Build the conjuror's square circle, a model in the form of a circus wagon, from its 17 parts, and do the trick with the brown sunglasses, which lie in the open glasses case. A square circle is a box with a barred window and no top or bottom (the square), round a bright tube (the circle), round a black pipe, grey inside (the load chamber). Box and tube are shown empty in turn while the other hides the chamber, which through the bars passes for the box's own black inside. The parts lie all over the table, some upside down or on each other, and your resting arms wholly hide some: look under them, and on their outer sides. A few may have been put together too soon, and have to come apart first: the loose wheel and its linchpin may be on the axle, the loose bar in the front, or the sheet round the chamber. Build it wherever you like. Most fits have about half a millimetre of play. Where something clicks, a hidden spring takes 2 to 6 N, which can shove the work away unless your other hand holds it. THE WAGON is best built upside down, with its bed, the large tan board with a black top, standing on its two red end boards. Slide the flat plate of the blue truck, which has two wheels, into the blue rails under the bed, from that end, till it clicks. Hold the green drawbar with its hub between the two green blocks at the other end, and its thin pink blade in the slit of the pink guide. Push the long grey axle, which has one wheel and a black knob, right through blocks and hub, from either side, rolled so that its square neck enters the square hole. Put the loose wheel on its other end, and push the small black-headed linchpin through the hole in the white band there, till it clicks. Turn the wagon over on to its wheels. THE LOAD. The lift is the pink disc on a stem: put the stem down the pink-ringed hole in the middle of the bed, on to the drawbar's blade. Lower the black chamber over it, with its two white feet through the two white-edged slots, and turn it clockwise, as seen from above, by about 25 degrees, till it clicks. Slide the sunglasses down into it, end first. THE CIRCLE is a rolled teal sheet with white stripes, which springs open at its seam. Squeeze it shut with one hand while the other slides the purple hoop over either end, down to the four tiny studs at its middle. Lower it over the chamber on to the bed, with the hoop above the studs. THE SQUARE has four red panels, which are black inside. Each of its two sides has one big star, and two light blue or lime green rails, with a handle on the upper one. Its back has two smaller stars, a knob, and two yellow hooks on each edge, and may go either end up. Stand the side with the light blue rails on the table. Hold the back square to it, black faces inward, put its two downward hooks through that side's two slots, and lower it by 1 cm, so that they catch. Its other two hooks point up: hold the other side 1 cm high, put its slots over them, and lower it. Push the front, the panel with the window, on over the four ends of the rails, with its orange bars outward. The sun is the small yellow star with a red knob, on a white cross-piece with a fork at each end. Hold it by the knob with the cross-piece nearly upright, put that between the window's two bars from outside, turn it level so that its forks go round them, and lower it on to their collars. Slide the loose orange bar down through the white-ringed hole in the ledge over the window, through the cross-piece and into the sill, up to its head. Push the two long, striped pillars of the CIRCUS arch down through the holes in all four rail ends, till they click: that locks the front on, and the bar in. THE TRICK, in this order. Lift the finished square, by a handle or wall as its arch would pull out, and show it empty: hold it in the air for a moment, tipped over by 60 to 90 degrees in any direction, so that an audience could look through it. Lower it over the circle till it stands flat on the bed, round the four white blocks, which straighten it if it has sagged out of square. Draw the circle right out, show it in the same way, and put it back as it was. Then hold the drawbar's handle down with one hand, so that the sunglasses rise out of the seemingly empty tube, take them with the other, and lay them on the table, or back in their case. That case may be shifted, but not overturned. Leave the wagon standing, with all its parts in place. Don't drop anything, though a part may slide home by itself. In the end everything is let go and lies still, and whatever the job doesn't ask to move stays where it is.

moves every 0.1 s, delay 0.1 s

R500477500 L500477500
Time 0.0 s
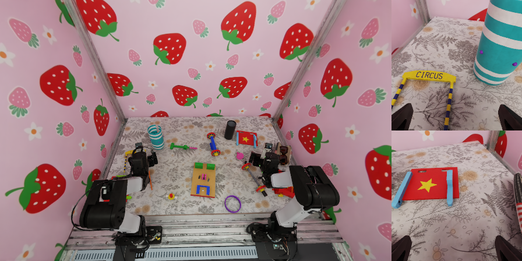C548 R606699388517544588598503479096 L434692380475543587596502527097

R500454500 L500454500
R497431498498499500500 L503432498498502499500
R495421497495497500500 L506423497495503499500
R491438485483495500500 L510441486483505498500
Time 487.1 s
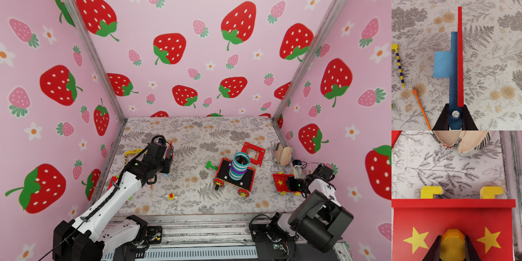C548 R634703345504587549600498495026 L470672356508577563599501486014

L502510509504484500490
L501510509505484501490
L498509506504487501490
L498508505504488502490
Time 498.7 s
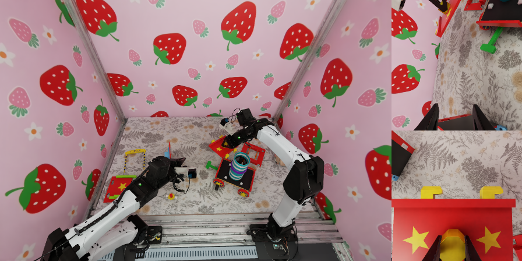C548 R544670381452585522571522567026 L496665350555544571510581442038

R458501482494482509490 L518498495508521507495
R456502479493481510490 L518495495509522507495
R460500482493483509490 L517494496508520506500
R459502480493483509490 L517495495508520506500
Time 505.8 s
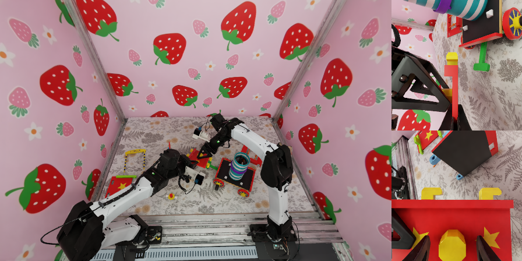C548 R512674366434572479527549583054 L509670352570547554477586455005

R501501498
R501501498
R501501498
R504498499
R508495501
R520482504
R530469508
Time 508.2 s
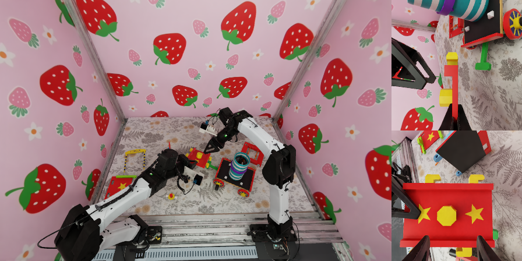C548 R520666368434572479528549583054 L507667351571545554477587457005

L487487494497500501496
L483490498495499501496
L479492501493497501496
L475500508488495501496
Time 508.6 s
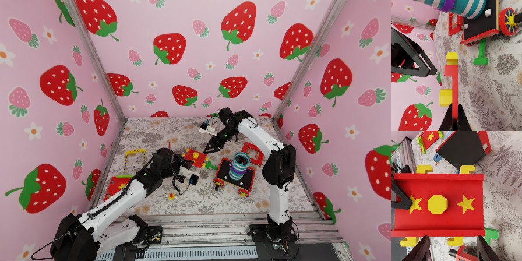C548 R520666368434572479528549583054 L503665351570547554478586454005

L474508512484494502496
L481511517480493501496
L488514520478493501496
L494514520476493500496
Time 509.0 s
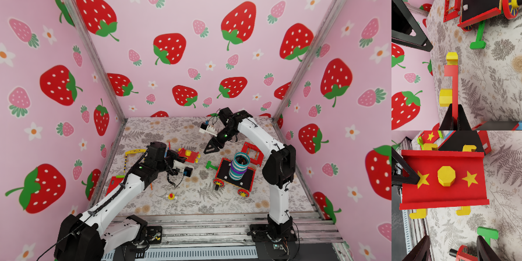C548 R520666368434572479528549582054 L495668358563557553481577439005

L496512520476492500496
L497510520475491499496
L497510520475490499496
R504485501502502501500 L497511519474489499496
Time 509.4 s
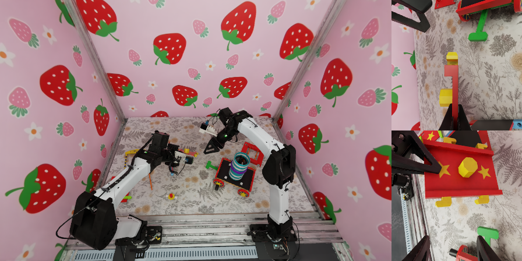C548 R520666368434572479528550582054 L494670366559566546486565425005

R507471501504505501500 L497512518473489500496
R500473499509510502495 L497513517472489500496
R494475496514514504495 L497513516472489500496
R487484494518517504495 L496514515471488500496
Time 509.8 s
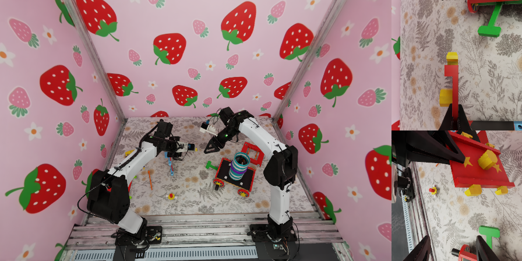C548 R520664367433572482531549582052 L494673376555575538494549413005

R479491500521519505500 L496515513471488500496
R475498510522522505500 L496515511470488500496
R475500516522524506500 L496516510469489500496
R475498519523526507500 L496516508469489500496
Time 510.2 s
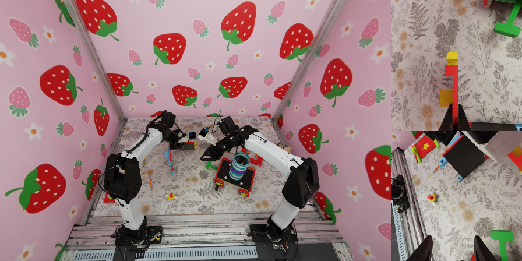C548 R515666358431572499540538583048 L494675386551581528504531405005

R475493519524527508500 L496516507468488500496
R475490519525527509494 L495513495474491501496
R475487520526528510494 L496510485479494500496
R477487520525528511494 L496507477484497500496
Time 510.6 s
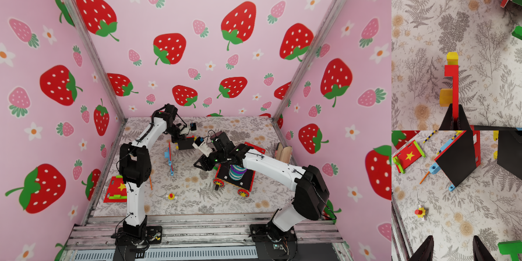C548 R508673355433570522553525581044 L494678395548585519513514402005

R478486519525529512500 L497505480487498500496
R479484518525529513495 L498503484489499500496
R479482518525529513500 L498503486490499500496
R480484517524529513500 L498503488492499499496
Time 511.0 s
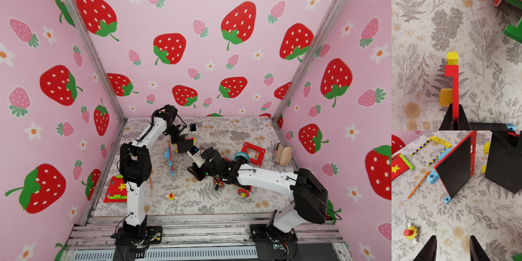C548 R500677352436562545565512575038 L494678392548587514515508401005

R482490516523530512500 L498505490493499500496
R484494514522530512500 L498506493495500500496
R486493512522530512500 L499505495496500501496
R487492511521529513500 L500503498
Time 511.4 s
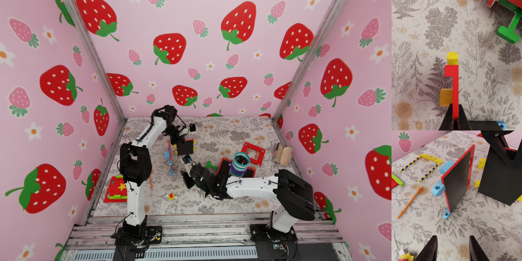C548 R491681350443549567577502564037 L493679390548587509515502401005

R488490510521529514500
R487488511521529514500 L500498502
R486483510521528516500 L500497502
R487481511520527516500 L500498502
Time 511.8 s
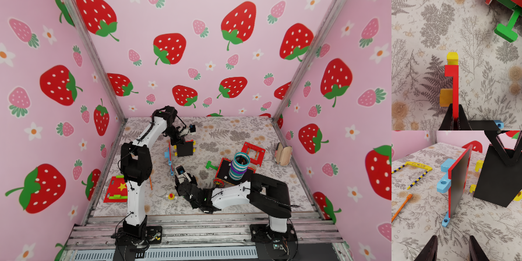C548 R485688348456535583587493549037 L493680389548587507516500401005

R490483510519525515500 L500498502
R491486512518524513500 L500498502
R493490513516522512500
R496492519513520511500
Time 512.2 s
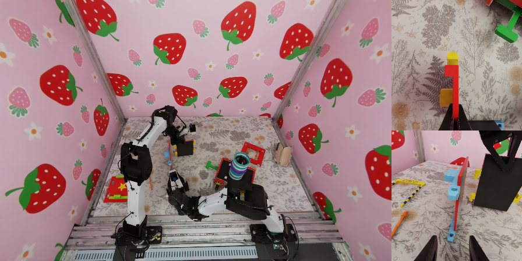C548 R478691349470515594595493532037 L493679390548587508516500401005

R499493523511517510500
R502491522508514509500
R504491522506511507500
R506492523504510506500
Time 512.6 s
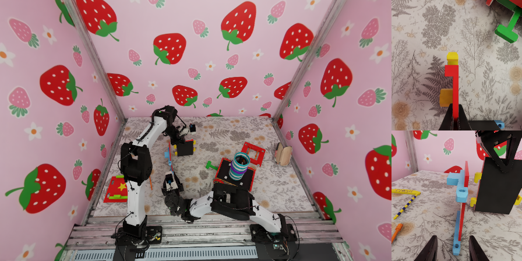C548 R474692352476507597597494525037 L493679390548587508516500401005

R506494522503509506500
R505497520502508505500
R505499517502507504500
R504499517502506504500
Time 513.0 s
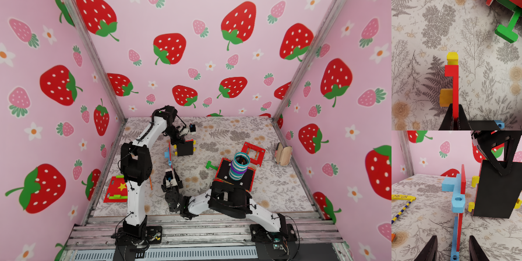C548 R474692356479505598598495522037 L493679390548587508516500401005

R504498517502506505500
R503498517502506505500
R504497514502505505500
R504496511501505504500
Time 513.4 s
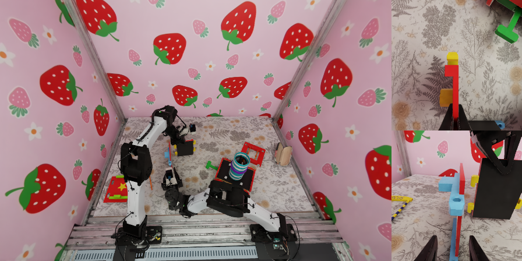C548 R474693359480504598598495520037 L493679390548587508516501401005

R505496509501505504500
R504496509501505504500
R504495509501505504500
R504495509501505504500
R505497507501504503500
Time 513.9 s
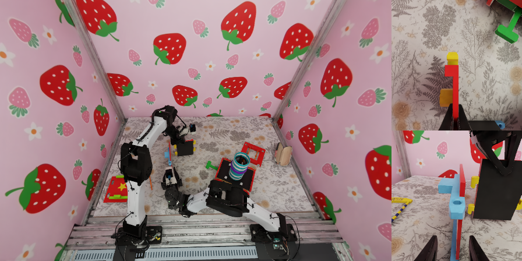C548 R474693360481504598598497519037 L493679390548587508516501401005

R505499505501503502500
R504500502
R502500501
hold
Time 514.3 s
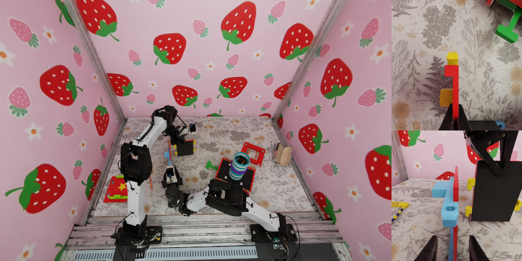C548 R475692361483502599599499517037 L493679390548587508516501401005

hold
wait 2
R499500506
R498500511
R498500514
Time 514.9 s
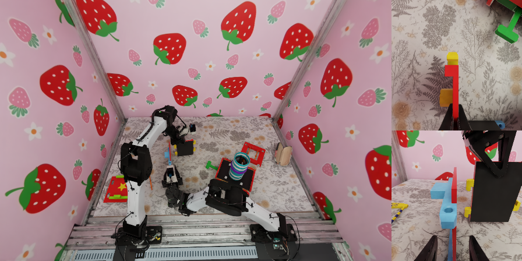C548 R475692362484502599599499516037 L493679390548587508516501401005

R498501513499500499500
R497503509
R494503507
R494505506499497498500
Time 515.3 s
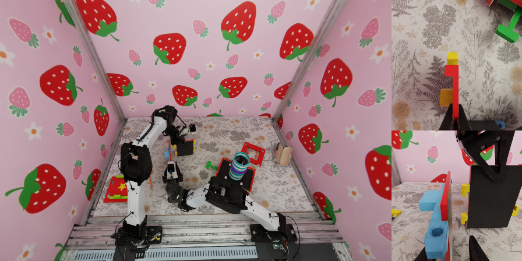C548 R476691367487502599599500513037 L493679390548587508516501401005

R494505508499497498500
R495505507499497499500
R495504504499497499500
R495503501499497499500
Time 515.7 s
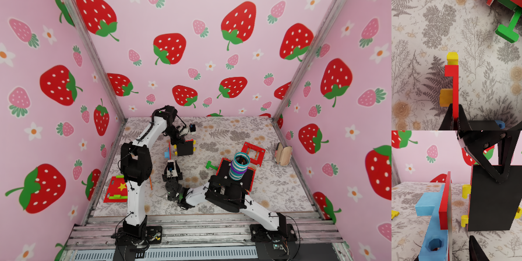C548 R475691369488502599599500513037 L493679390548587508516501401005

R495503499499497499500
R495503499499497499500
R495503498499497499500
R496502499
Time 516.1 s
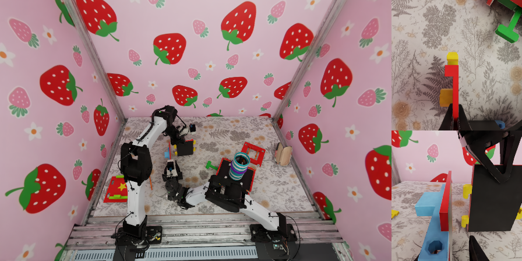C548 R475692369487502599599499513037 L493679390548587508516501401005

R497501499
hold
hold
hold
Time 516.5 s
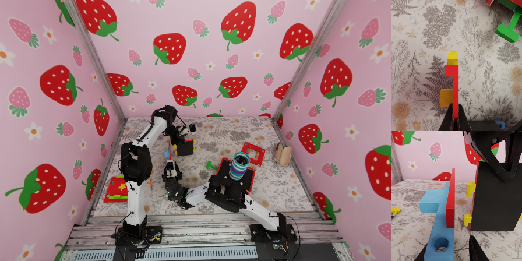C548 R474693369485503599599498515037 L493679390548587508516501401005

hold
R500499499501500501494
R500499499501500501494
R500499499501500501488
